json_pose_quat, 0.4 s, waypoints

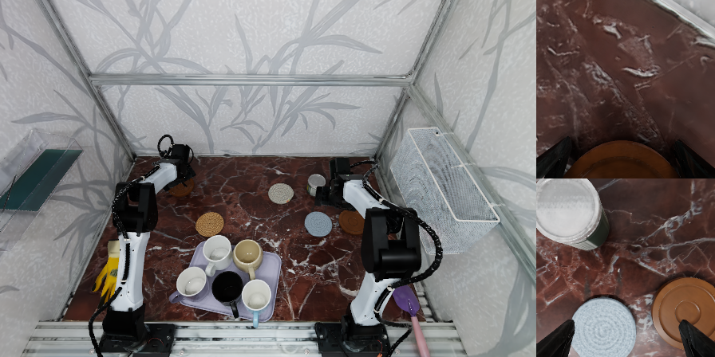R 419 -304 90, 39 -7 -92, -19 -98 0, 93. L 596 334 15, 47 38 -80, 63 -77 0, 93. Camera -124 -62 877, 64 0 -77, 0 -100 0
{"right": {"position": [0.419, -0.304, 0.090], "rotation": [0.018, 0.975, -0.094, 0.201], "gripper": 0.093}, "left": {"position": [0.596, 0.334, 0.015], "rotation": [0.108, -0.893, -0.319, -0.299], "gripper": 0.093}}

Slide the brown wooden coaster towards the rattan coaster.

{"right": {"rotation": [0.016, 0.975, -0.093, 0.199]}, "left": {"position": [0.566, 0.294, 0.005], "rotation": [0.116, -0.885, -0.366, -0.264]}}
